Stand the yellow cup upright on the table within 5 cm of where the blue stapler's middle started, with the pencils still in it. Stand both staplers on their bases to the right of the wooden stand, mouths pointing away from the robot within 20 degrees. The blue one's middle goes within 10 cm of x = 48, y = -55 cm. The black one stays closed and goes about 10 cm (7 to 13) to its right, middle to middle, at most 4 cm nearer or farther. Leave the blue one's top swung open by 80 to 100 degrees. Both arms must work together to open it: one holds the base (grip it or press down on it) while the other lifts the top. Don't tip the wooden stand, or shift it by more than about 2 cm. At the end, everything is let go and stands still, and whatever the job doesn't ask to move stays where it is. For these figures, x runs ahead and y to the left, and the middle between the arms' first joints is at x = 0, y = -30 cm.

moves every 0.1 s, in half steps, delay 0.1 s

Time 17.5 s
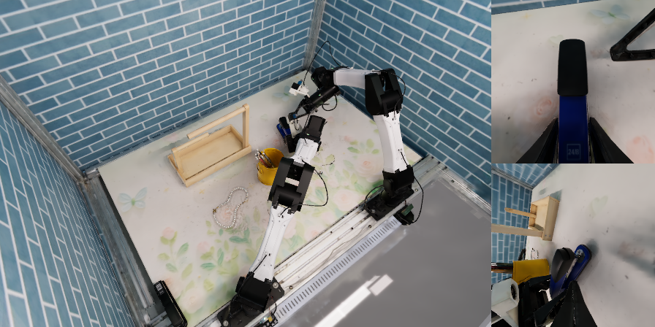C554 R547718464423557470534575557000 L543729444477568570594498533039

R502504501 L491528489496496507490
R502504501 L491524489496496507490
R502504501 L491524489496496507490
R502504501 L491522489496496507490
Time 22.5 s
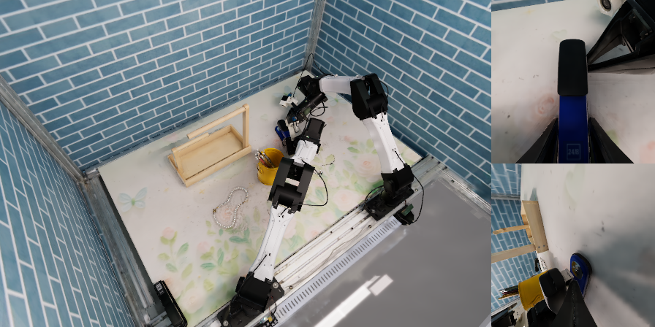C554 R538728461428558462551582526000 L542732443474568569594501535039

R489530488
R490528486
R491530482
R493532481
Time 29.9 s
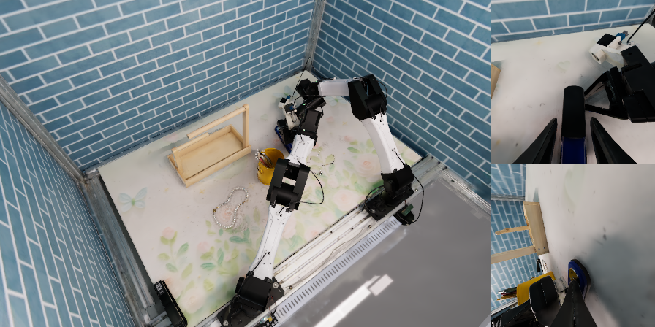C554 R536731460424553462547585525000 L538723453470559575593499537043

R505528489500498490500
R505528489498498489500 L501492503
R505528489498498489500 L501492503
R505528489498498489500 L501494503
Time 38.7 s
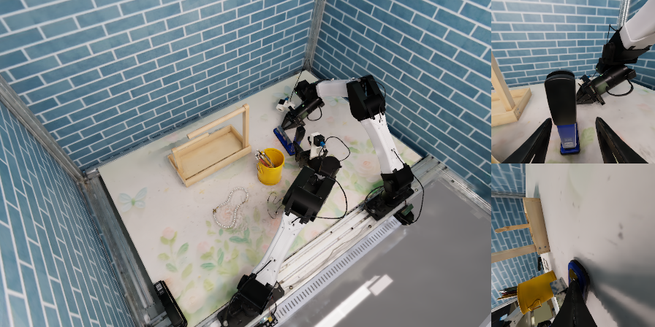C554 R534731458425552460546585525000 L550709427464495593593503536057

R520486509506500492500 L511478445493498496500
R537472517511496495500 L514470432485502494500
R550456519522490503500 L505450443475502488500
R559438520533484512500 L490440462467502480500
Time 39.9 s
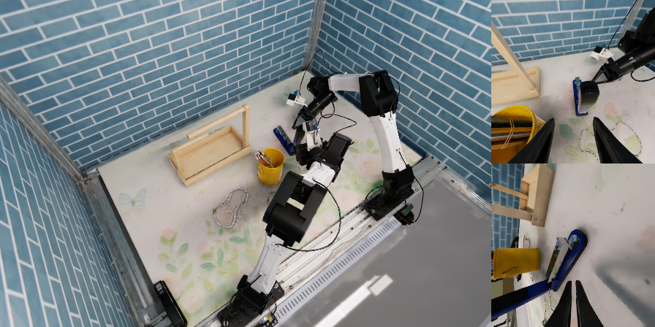C554 R548725457430560463527572564007 L545696414469543585594501534049

R520380516557476544522 L448510445437502482495
R520378513556478543515 L445516441436502481495
R519378511556478543523 L445520439437502479495
R517378511559478542515 L449518436440502479495
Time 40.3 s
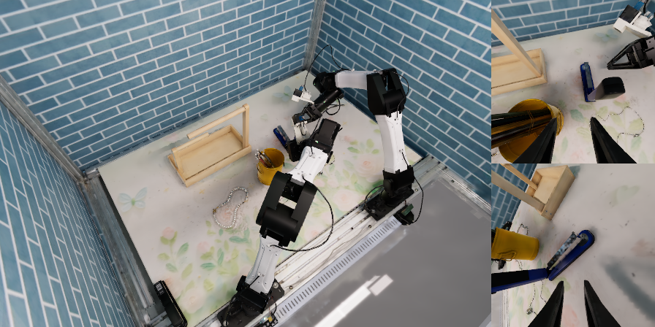C554 R552720457428561466510558581031 L537697411474567570594501534042

R511388512545484537508 L466518443454502483500
R508390513546484539515 L485514451469502489500
R511390512549482538515 L498510460480502494500
R509394511540488534508 L504502469488502497500
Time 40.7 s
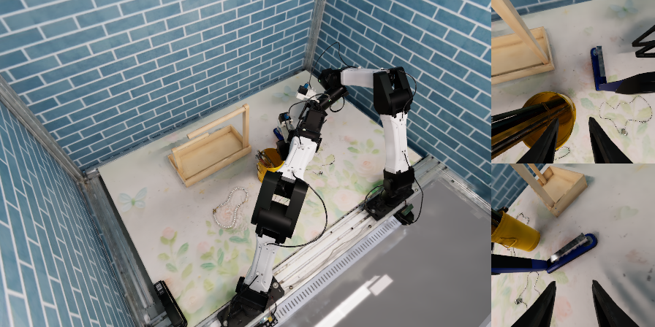C554 R554716457427561469497543590052 L531699407479580556594501535039

R509388511541488535505 L502496475491500499500
R508390510540488534505 L500494478494500498500
R510394507540488534500 L501492484
R506400509532492531500 L502488489
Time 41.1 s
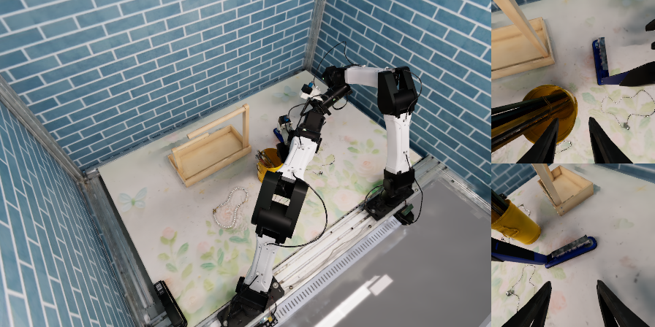C554 R556712457426561471487528595060 L531701405479583552594502534039

R504402508529492532500 L502486494
R504400508532492531500 L501486496
R507398507534492532500 L498490499
R508394506534492532500
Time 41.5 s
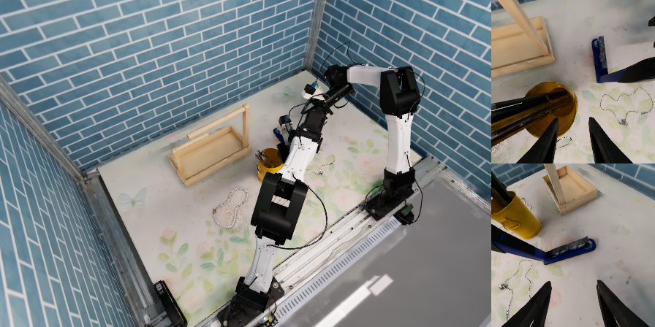C554 R558711457425561473480518596060 L531699404480583553594501534039

R504398508529494532500 L499504502
R502406508521498529500 L499506502
R498412506515500527500 L499506502
R498412506512502525500 L499506502
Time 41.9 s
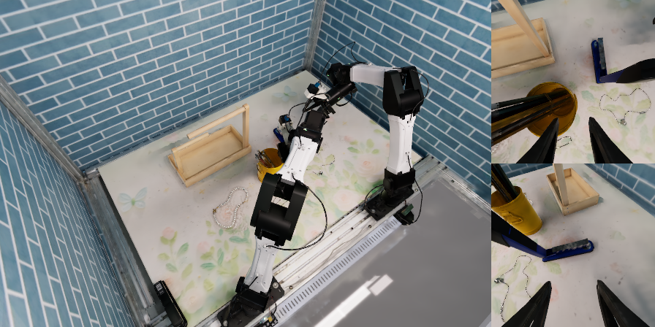C554 R559709457425561474475510596060 L531698404480583553594500534039

R498412506511504527500 L499506502
R498412506511504527500 L499506502
R497418505510502524500 L499506502
R493434503507500519500 L499506502
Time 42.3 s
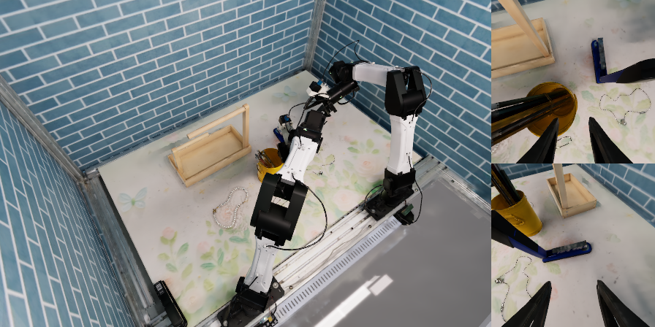C554 R559706457423559476475507597060 L531698404480583553594500534039

R491458499503500514500 L499504502
R491478499499500509500 L499504502
R497490498 L499506502
R498494499 L500506500
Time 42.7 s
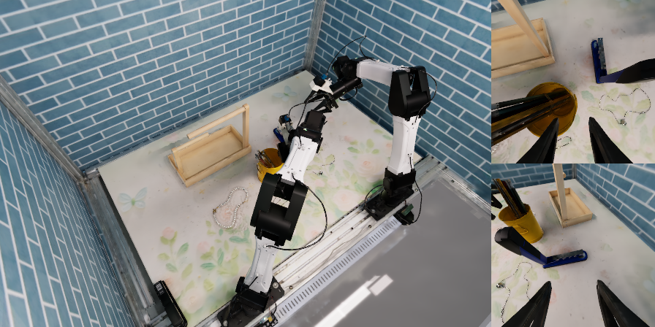C554 R559698458419554478475501597060 L531698404480583553594500534039

L498504499
L498506499
L498506499
L498504499
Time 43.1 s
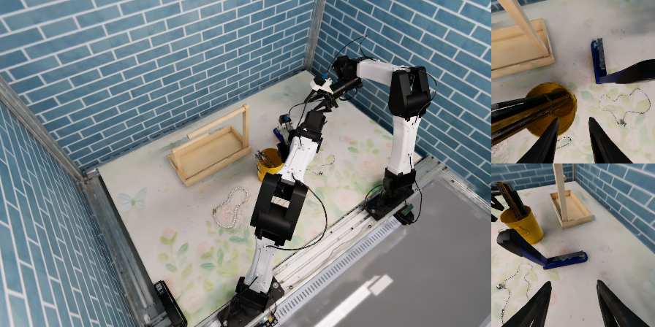C554 R558698457418553478475501597060 L531698404481582553594500534039

L498504499
hold
L497522508491508499500
L495536514485514497500
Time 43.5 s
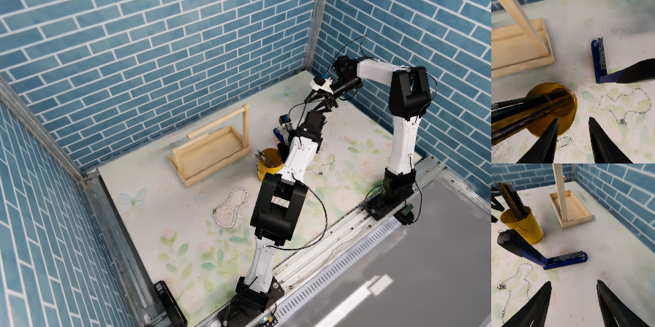C554 R558698457418553478475502597060 L531699404480582553594500534039

L500538514486516495500
L499530519489512495495
L504516519496510495495
L510512521499510494500
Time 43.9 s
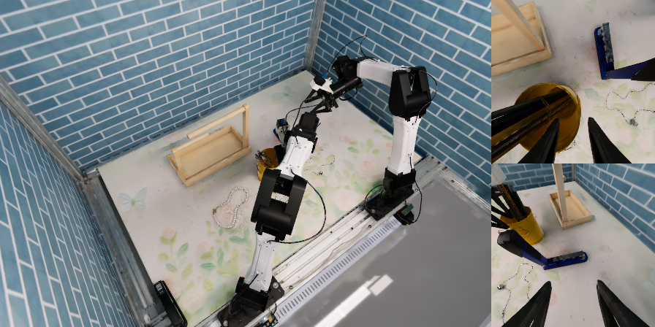C554 R558698457418553478475502597060 L530706404483587547595503530035

L508510520499508494500
L505508521501508496500
L504506519501506496500
L504506519502504497500
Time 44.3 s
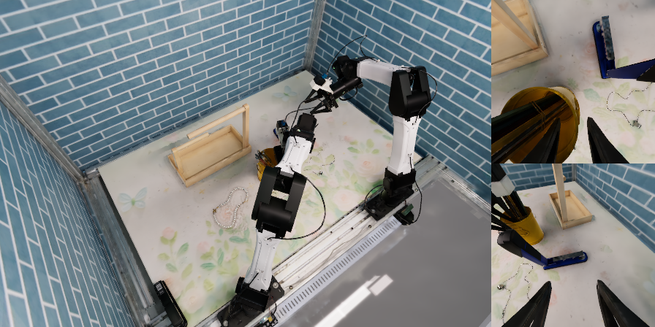C554 R558698457418553478475502597060 L530709406485588546596502527034

L504508519502504497500
L504504515
L504500512
L503498509
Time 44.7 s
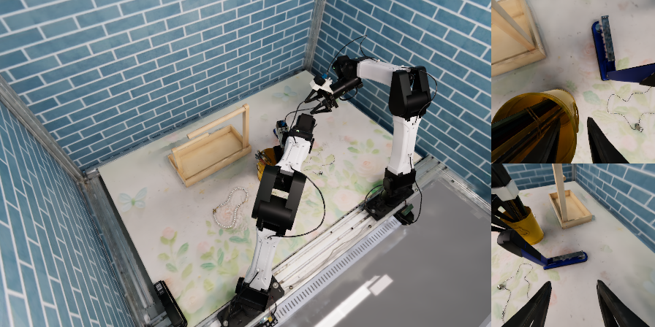C554 R558698457418553478475502597060 L530711407485587546596502527034

L502498508
L503498507
L503498507
L503496507
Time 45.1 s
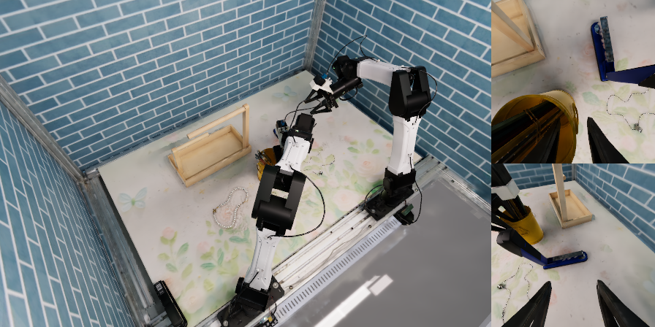C554 R559698457418553478475502597060 L530711408486587547596501526034

L504494505
L502492504
L501494503
L499496502
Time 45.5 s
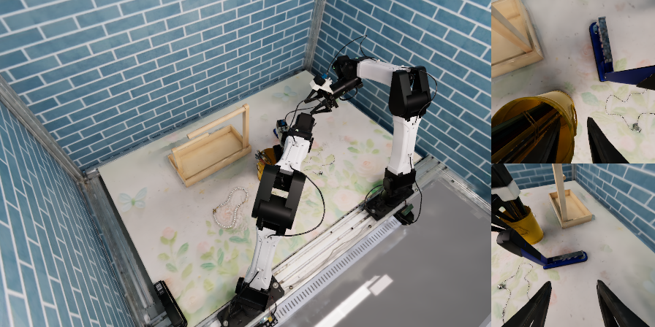C554 R559698457418553478475502597060 L530711408487588546597501525034

hold
hold
hold
hold
L500500500500500500465
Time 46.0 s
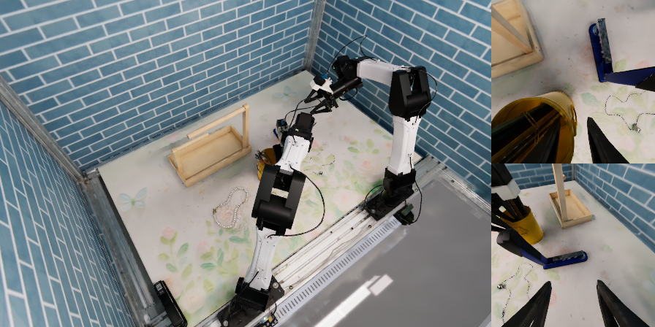C554 R559698457418553478475502597060 L530710408487587547597501525034

L500500500500500500465
L500500500500500500486
L501500498500500500494
L501500498500500500494
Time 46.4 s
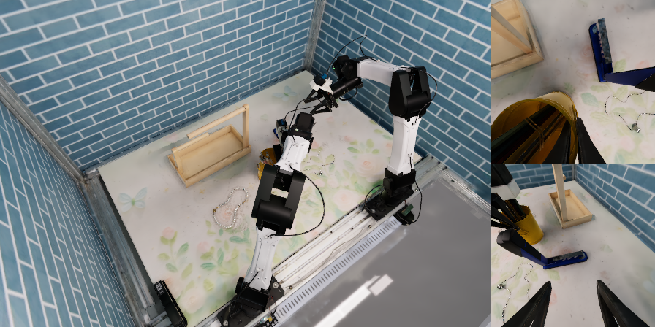C554 R559698457418553478475502597060 L530710408487587547597501525006

L501500498500500500494
L501478498
L501456498
L478448490
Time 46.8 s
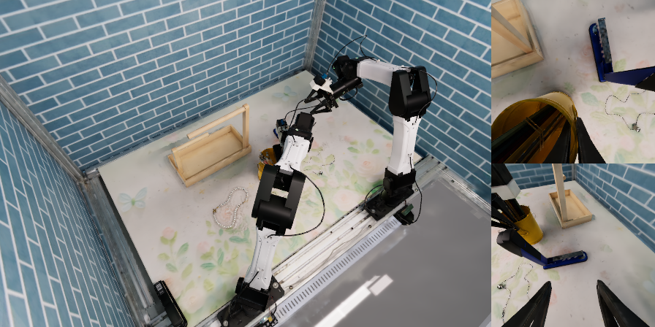C554 R559698457418553478475502597060 L530710408487588546597501525006

L456446480
L431462463
L416464453
L416468453
